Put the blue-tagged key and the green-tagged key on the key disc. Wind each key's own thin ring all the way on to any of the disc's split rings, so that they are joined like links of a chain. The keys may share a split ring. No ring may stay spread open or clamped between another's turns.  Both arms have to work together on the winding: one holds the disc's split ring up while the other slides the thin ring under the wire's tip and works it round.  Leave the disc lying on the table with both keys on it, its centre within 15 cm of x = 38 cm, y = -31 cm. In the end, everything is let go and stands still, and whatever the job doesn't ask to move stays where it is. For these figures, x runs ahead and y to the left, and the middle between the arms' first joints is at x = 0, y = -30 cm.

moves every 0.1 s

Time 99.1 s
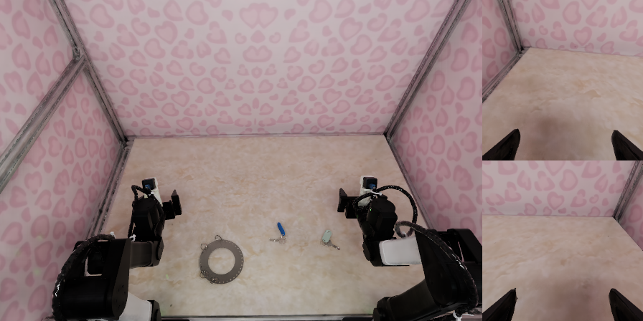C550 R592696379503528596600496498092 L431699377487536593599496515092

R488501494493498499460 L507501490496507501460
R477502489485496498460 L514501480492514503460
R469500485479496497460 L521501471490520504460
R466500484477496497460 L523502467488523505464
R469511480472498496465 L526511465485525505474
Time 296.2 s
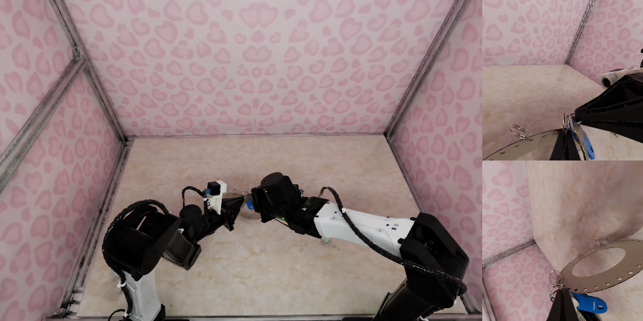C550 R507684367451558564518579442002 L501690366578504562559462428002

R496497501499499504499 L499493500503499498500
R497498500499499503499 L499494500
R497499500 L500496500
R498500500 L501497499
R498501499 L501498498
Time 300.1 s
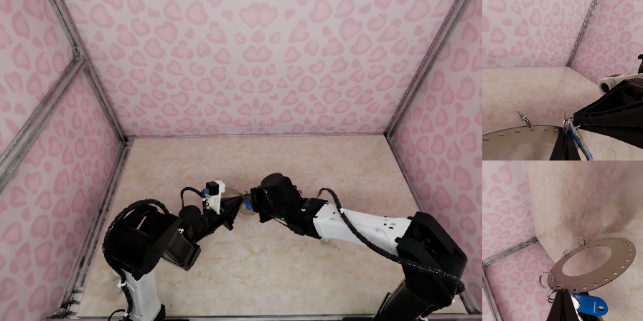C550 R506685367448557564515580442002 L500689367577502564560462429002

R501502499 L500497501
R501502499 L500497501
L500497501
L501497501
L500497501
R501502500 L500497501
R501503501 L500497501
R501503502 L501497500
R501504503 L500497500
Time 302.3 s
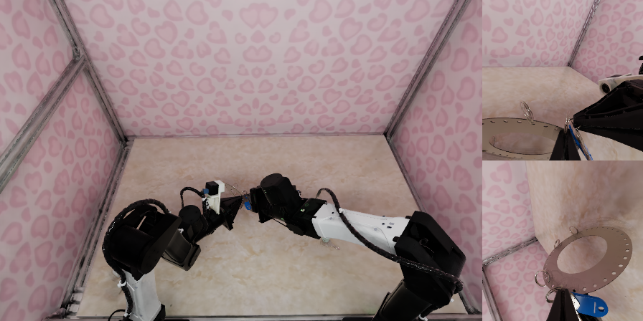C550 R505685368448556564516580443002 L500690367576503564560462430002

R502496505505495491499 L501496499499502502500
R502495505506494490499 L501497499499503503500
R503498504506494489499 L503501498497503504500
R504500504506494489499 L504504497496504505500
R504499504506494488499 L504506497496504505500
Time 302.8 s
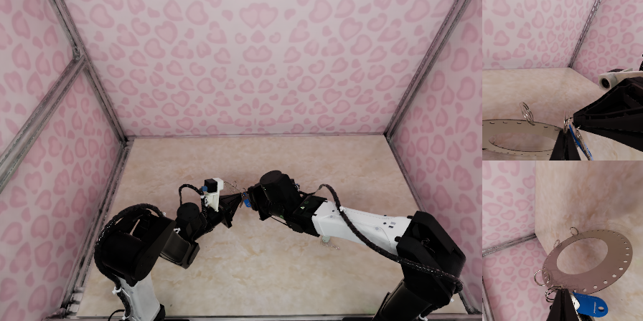C550 R504683368447556564526582449002 L499687368576504565561463430002

R504499503504496491499 L504506497496504504500
R504500503503497493499 L504506497497504503500
R503501503502499495499 L503506497497504503500
R503500504502499496499 L503505498498503503500
R502499504502499497499 L502504498498502502500
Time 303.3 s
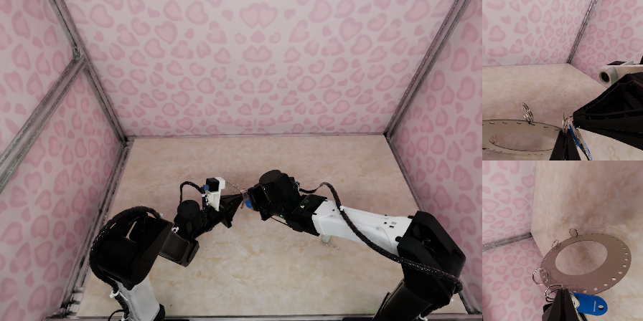C550 R505683368449558564531581451002 L500688367578507562560463429002

R501498504502499498499 L501503498
R501497505 L501502499
R501496505
R500496505
R500496505
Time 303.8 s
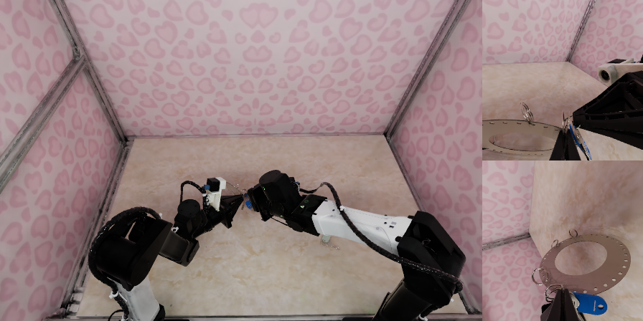C550 R505683368449558563533581451001 L500689367578508562560463429002

R500495505
R500495505
R500495505
R501496505500502502499 L500500500501499499500
R502497506498504505499 L500500500502499498500
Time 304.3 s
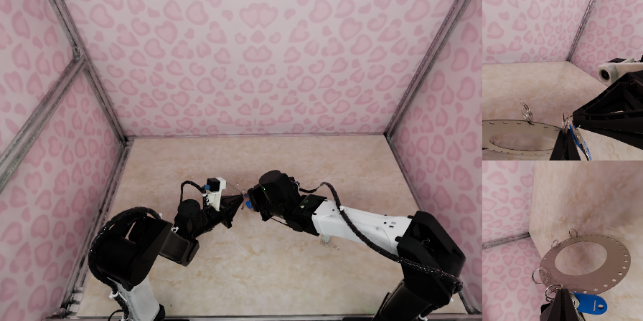C550 R505684368449559563533581452001 L500689367578508562560463429002

R502498506496506508499 L500500500503498497500
R503499506494508510499 L500500500503498496500
R504500506493509511499 L500500499503498495500
R504502505492509511499 L500501499503498495500
R505503505492509511499 L500502498503498495500
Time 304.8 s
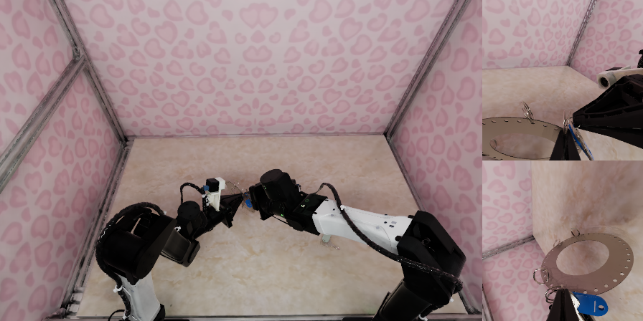C550 R505683369448558563522580445001 L500688368578503563559464428002

R506504505492509511499 L500503497502497496500
R505504504494507508499 L500502497501498496500
R505503505496505506499 L499501497501498497500
R504501505498504504499 L498500497502498497500
R504501504499503504499 L498500497502498497500
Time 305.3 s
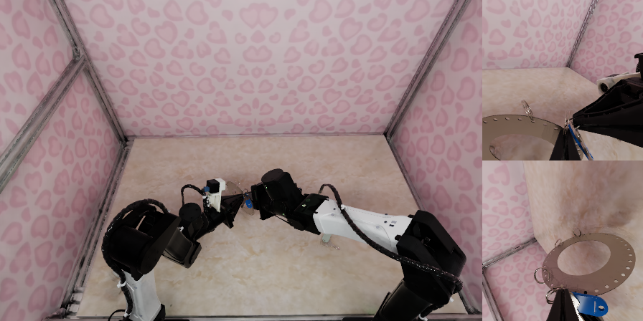C550 R506684368448559562515578439001 L501689368577502563559463429002

R504501504499503503499 L498499497502498498500
R504499505500503503499 L498497497502499498500
R503496507501503503499 L497493499503499498500
R503495507502503502499 L497493500504499498500
R503495507503503501499 L498493500504499498500
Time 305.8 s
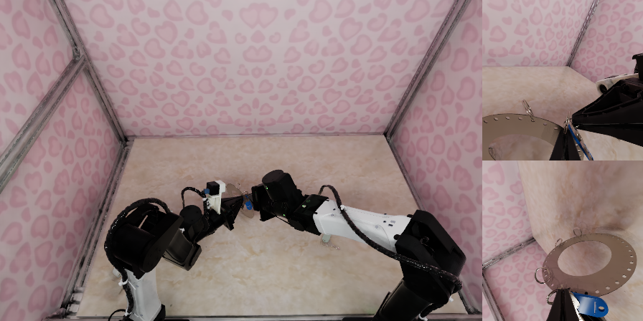C550 R506686368447559560514577437001 L501690367577502564560461430002

R504496506503503501499 L498493500504499498500
R504496506502503500499 L498493500503499499500
R503496505502503500499 L498493500503499499500
R502496504 L498492500504499499500
R502496503 L498492501503499499500
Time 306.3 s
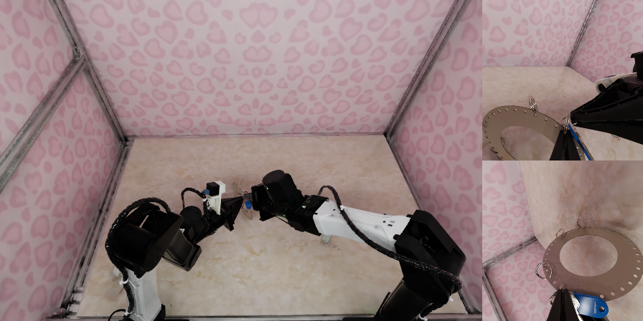C550 R506685368446558561512577438001 L501690367577502564560462429002

R503497503 L498492501503499499500
R503497503 L498493501503499499500
R503497503 L499493501503499499500
R502498502 L499493501503500499500
R502498502 L499493501503500499500
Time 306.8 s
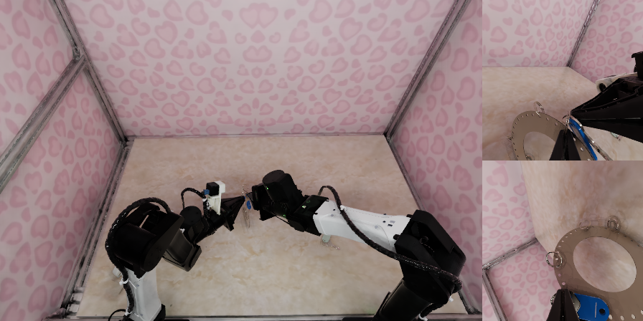C550 R506685369447558562512578438001 L501690367577502564560462430002

R501498501 L499493500503500499500
R501498501 L499493500503500499500
R501498501 L499493500503500499500
R501498501 L499493500503500499500
R501498501 L499493500503500499500
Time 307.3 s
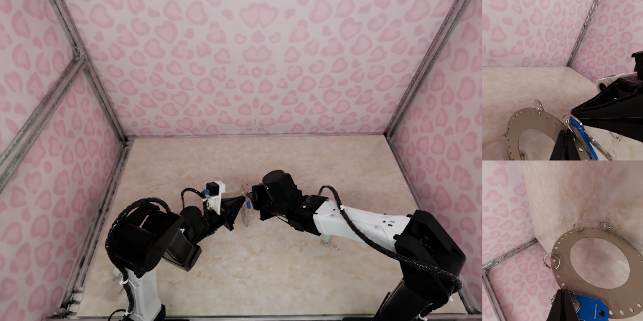C550 R506685369447558562512578438001 L501690367577502564560462430002

R500498500 L499493500503500499500
L500493500503500499500
L500494500503500499500
L500494500503500499500
L500494500
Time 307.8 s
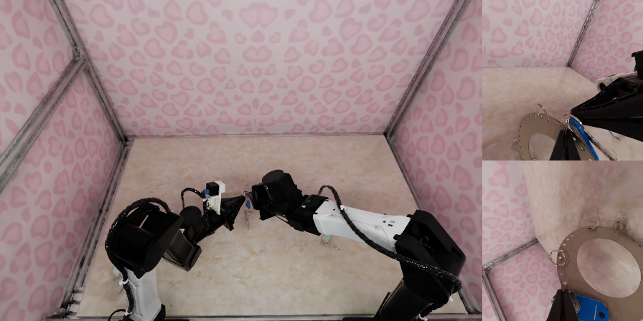C550 R506685369448558563512578438001 L501690367577502564560462430002

L500494500
L500494500
L500494500
L500494500
L500494500
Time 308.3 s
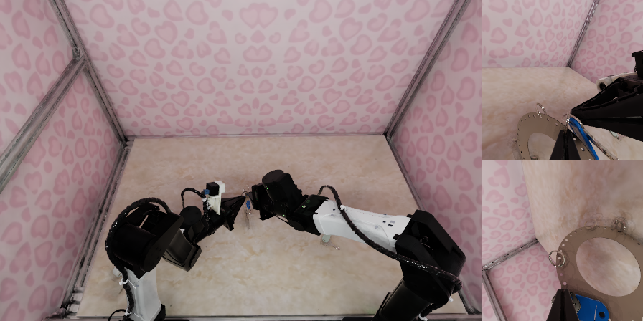C550 R506685369448558563512578438001 L501690367577502564560462430002

L500494500
L500494500
L500494500
L500494500
L500494500
L500494500
R500497500504496496499 L499493499502501499500
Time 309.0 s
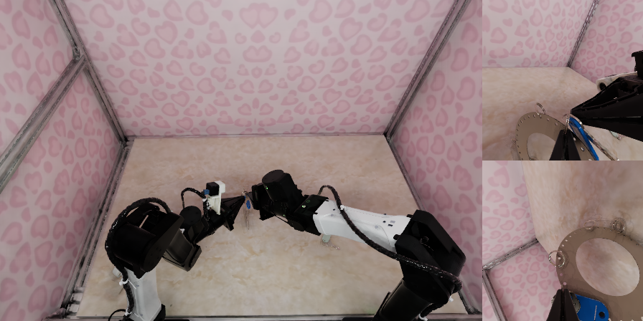C550 R506685369448558563512578439001 L501690367577502564560462430002

R500494500507493491499 L499493499501501500500
R499491500511490487499 L499492498500502501500
R498490499513488484499 L500494496499503502500
R500494498513487482499 L500500495496503504500
R500498497512487480499 L502509494493504506500
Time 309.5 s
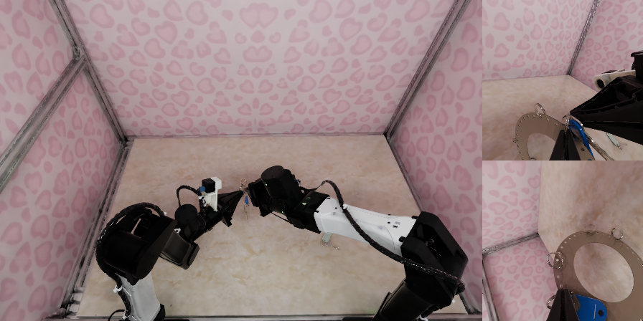C550 R504678370447554565526584452001 L499683368575496566561466428002

R501504496512487479499 L503515493490505507500
R502508495511487477499 L504520493487505508500
R502511494511486476499 L504524492486506508500
R502510494511485474499 L504524492486506508500
R501510494512485474499 L504524492487506508500
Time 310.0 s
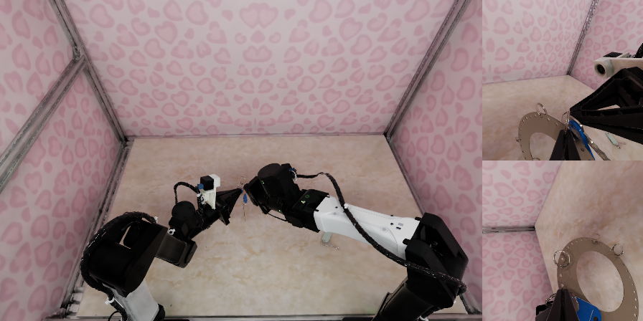C550 R503674369448554566549582471001 L498680367576498565561468428002

R501510495512484473499 L504525492486506508500
R500510495512484473499 L503525492486505508500
R499510495512484473499 L503526492485505508500
R498511495512484474499 L503526493485505508500
R498512495512484474499 L503528493485505508500
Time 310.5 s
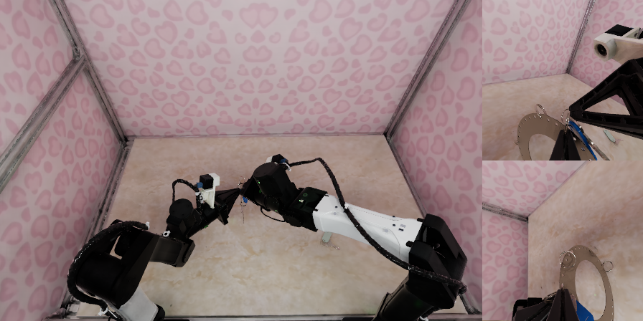C550 R502671368451555567571570495001 L497678366577500564560469427002

R499514497508488479499 L503530494485505507500
R500515498504492485499 L503530495485504507500
R500516499501495490499 L503530496485503506500
R499516500500496493499 L504530496485503506500
R499515500500497494499 L503530497485503506500
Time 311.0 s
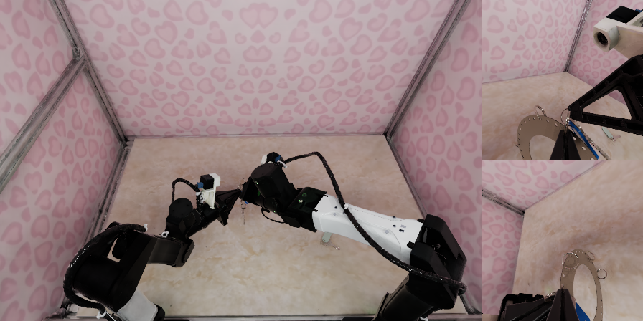C550 R502671367452557567579561504001 L497678365578501562560469426002

R499515500499498495499 L502529497486503506500
R499514499499498496499 L502528498486502505500
R499510500499499497499 L503525497488502505500
R500506499 L502521498490502504500
R500503499 L502518498491502503500
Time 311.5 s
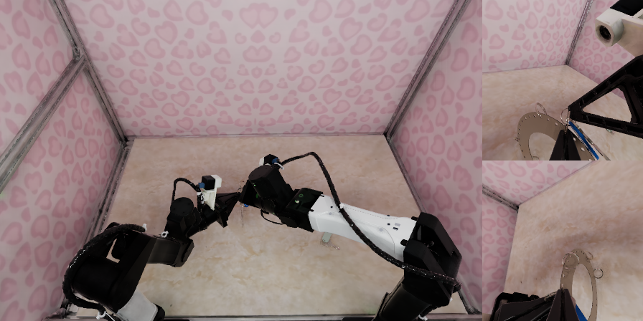C550 R501675367454560566582557505001 L497682365579507561560466427002

L502515499493501503500
L501513499494500502500
R498498501 L500512499494500502500
R498498500 L500510500495499502500
R498498500 L499508500496499501500
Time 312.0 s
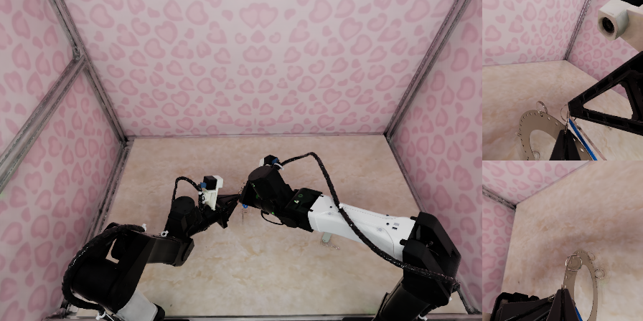C550 R502676367455560566582556505001 L498684364580511559559464428002

R498497500 L499506501
R498497500 L499505501
R498496500 L499504501
R498496500 L499504501
R498496500 L499504501
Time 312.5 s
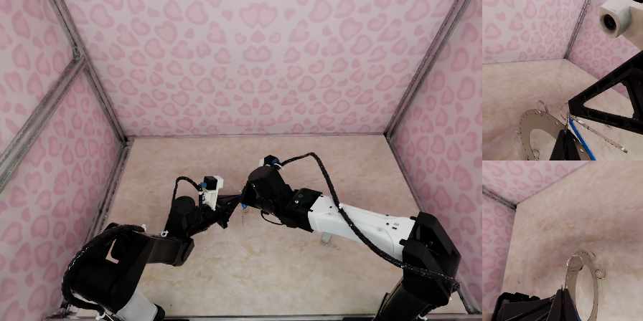C550 R502675367455560566582557505001 L498684364580512559559463428002

R499497500 L499503501
R499498500 L499503501
R500498500 L499503501
R500498500 L499503501
R500498500 L499503501
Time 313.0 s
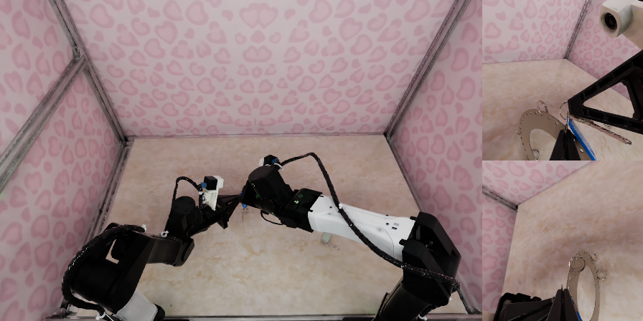C550 R501675367454560566582557505001 L498684364580512559559463428002

R499498499 L499503501
L499503500
L499502500
L499502500
L499502500
L499502500
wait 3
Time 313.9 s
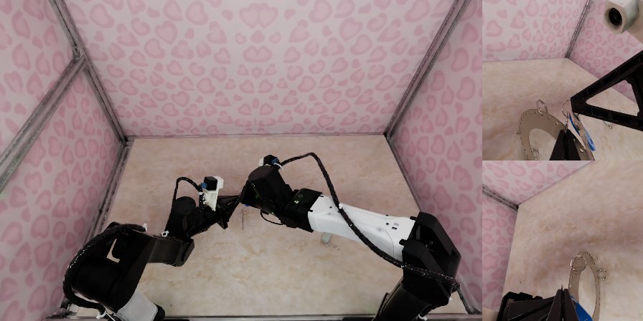C550 R501675367454559566582558505001 L498685364579512560560462429002

hold
hold
hold
L500498500
L500498500
L500498500501500500514
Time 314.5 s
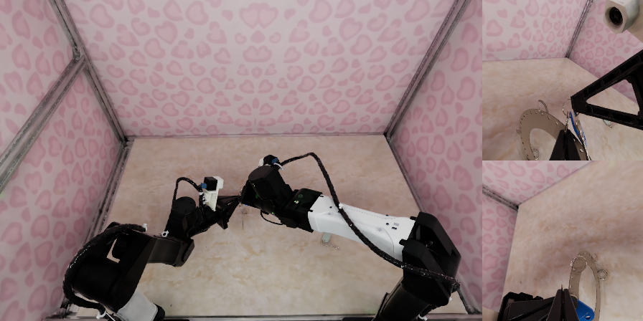C550 R501675367454559566582558505001 L498685364579513560560462429004

L500498500501500500515
L500498500501500500510
hold
hold
hold
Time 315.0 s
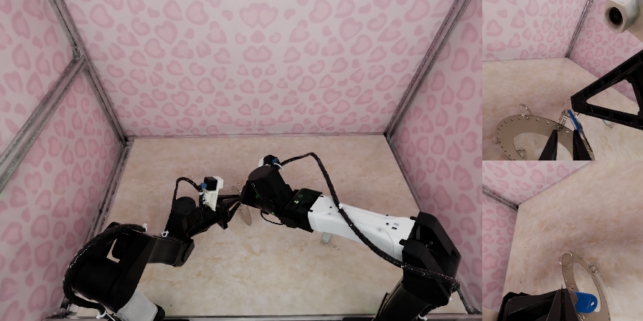C550 R501675367454559566582558505001 L498685364579513560560462429016

hold
hold
L496498497
L492498494
L486497489
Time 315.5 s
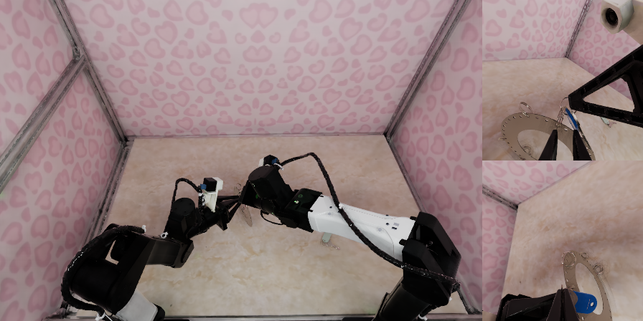C550 R501675367454560566582557505001 L497685363579512559559462429016

L481497486
L472503483496503506500
L466511480490506512500
L476514484489506512500
L477525480484509515500
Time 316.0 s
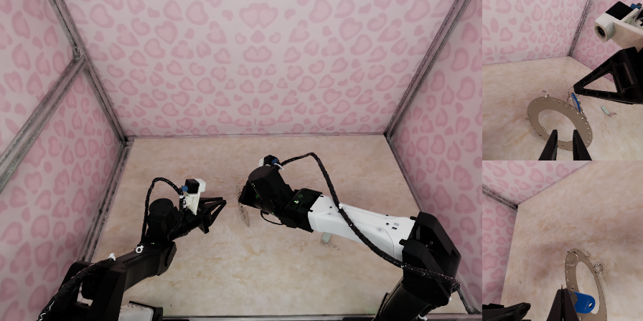C550 R501675367454560566582557505001 L485682358579517559561467428016

L475532478480511517500
L478525483483509514500
L476522478483509514500
L475525472481511515500
L479521475484509512500
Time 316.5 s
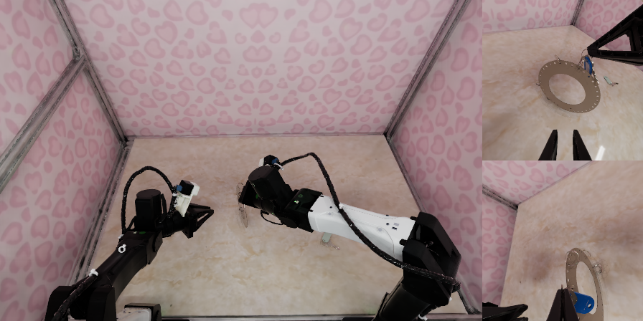C550 R501675367454560566582557505001 L474688354577540550563467429016

L476519472483510513500
L475521467481512514500
L479515472484510510500
L477517469483510511500
L475520463481511513500
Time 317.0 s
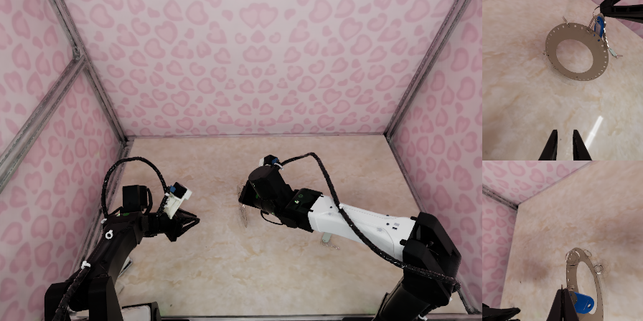C550 R501675367454560566582557505001 L464692348572558537562468428016

L479515471483509510500
L477513471484509511500
L479513469484509511500
L477512471484507511500
L484509476486506508500
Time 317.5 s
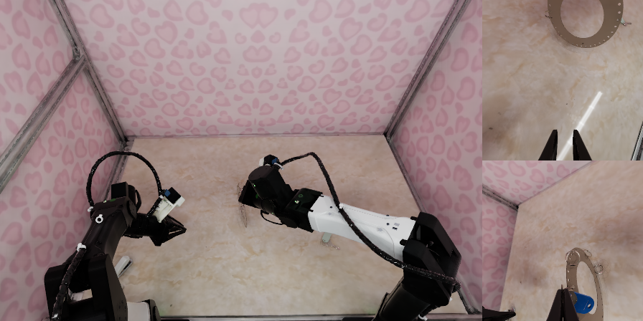C550 R501675367454559566582557505001 L454696343565572524561469427016

L487507477487505506500
L489506478487505505500
L488505480488504505500
L490504482488503504500
L491503483489503503500
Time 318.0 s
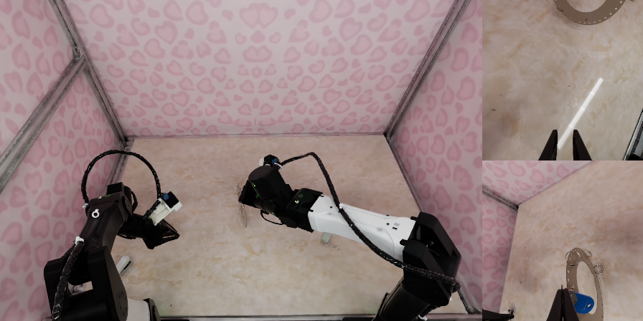C550 R501675367454559566582557505001 L449698339559579516560470426016

L492502483489502503500
L492501484489502502500
L492501484489502502500
L495500485490501501500
L498500486491501500500
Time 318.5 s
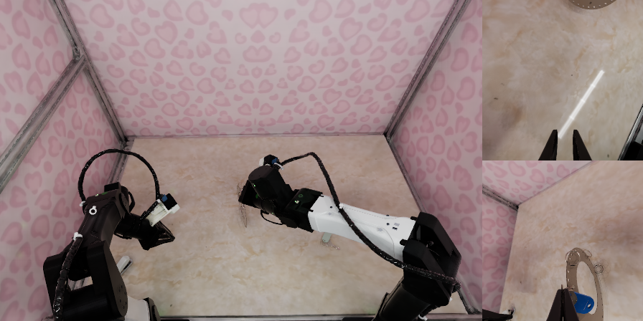C550 R501675367454559566582557505001 L445699338555582512560470426016

L500499487492500499500
L501498488492500498500
L501498488492500498500
L502497488492500498500
L502498489493500498500
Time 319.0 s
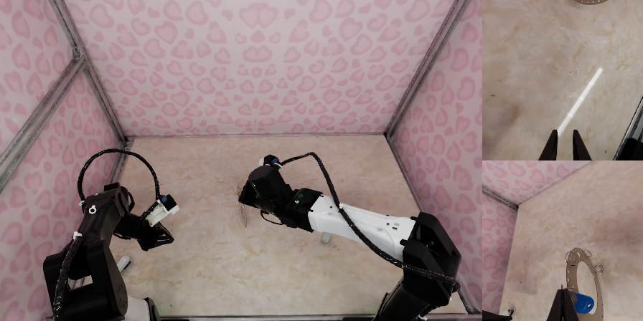C550 R501675367454559566582557505001 L445699337555583509560468426016

L502498491494500498500
L502499493496500498500
L501499496
hold
hold
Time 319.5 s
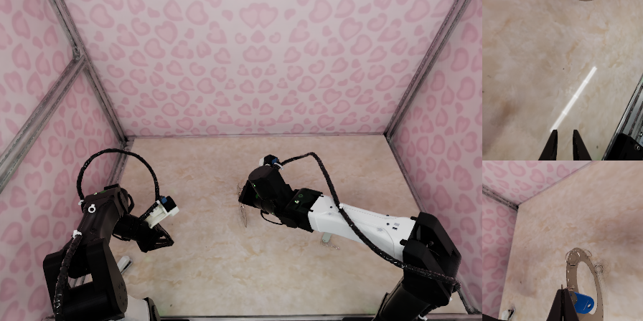C550 R501675367454559566582557505001 L446699334556582505559464428016

hold
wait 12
R498500499503494496499
R495500498506489492499
R492499497509484488499
R489499496510480486499
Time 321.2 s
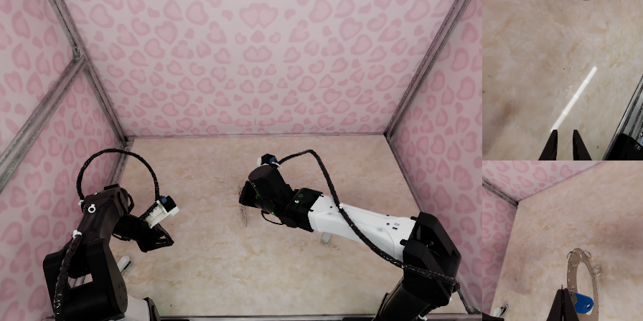C550 R501674367453559566585551514001 L445699335556582506559464428016

R487499496511478485499
R486502495511477484499
R486506494510477483499
R485509493510477482499
R485511492510477482499
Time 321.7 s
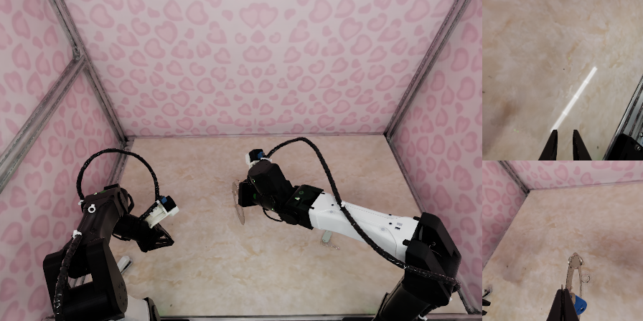C550 R498670367448557564586534539002 L446699335557582506559464428016

R484515492509476481499
R483518491509476480499
R482519490508475480499
R482519489508475480499
R482518489508475480499
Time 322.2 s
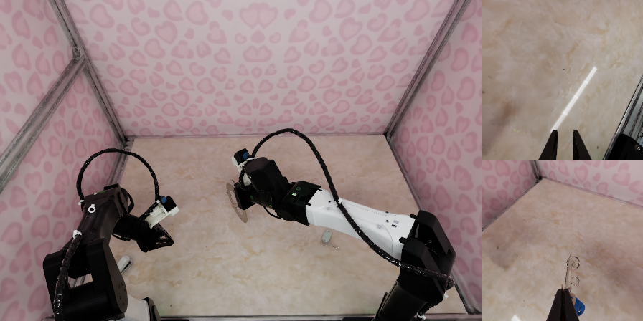C550 R494669366446559559578511561001 L446699335557582506559464428016

R482519488509475481499
R482520488510475481499
R483522488510474480499
R482522489511474480499
R482521489511474480499
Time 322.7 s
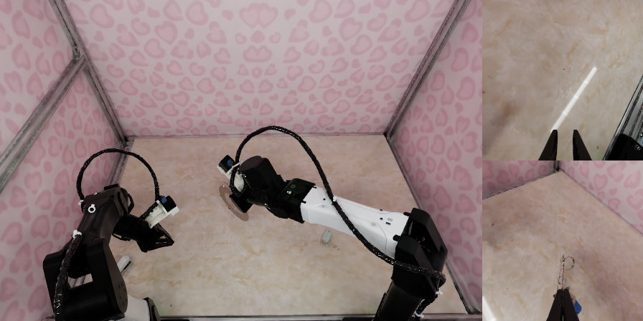C550 R491670365444562555561486578001 L446699335557582506559464428016

R482521488511474481499
R482521487511473481499
R482521488511473481499
R482521488511473481499
R482521488510474481499
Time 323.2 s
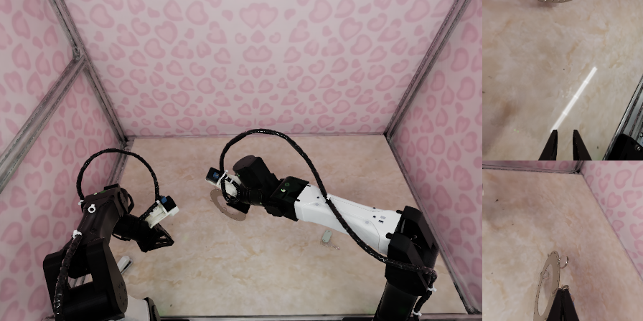C550 R486670363443564551535462586001 L446699335557582506559464428016

R483522487510474481499
R483523486510474480499
R484524486510473480499
R484524486510473480499
R484525486510473480499
